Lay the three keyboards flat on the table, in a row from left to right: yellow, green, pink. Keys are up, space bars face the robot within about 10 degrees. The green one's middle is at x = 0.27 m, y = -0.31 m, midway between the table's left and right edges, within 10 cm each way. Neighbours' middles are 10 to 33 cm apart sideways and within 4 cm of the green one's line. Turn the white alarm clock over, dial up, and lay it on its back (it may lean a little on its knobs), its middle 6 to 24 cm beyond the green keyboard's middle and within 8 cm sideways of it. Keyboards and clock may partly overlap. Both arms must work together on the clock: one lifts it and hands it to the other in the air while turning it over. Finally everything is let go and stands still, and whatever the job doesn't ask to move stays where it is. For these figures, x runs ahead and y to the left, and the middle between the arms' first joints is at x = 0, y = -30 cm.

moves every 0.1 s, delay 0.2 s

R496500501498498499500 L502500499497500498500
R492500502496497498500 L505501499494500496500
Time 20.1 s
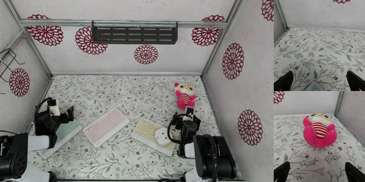C551 R568699372520529594598498479094 L395695380502531595600492501094

R474500507487489494500 L515503495481499489500
R456498513479481489500 L525503494470497482500
R434498514469471483460 L535509489455492477460
R423509507460464477460 L539526479441486475460
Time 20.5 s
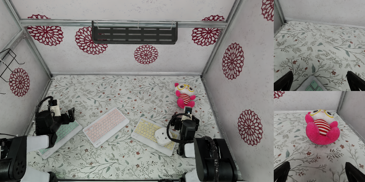C551 R564699373517534592599495484094 L397696379504540591599487502094

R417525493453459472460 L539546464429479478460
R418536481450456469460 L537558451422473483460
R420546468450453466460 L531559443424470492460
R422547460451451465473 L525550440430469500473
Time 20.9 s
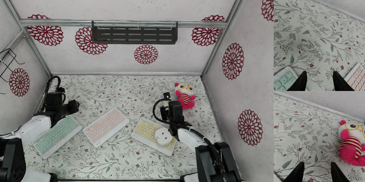C551 R538691382493556582594477523036 L411695382511574566593469518037

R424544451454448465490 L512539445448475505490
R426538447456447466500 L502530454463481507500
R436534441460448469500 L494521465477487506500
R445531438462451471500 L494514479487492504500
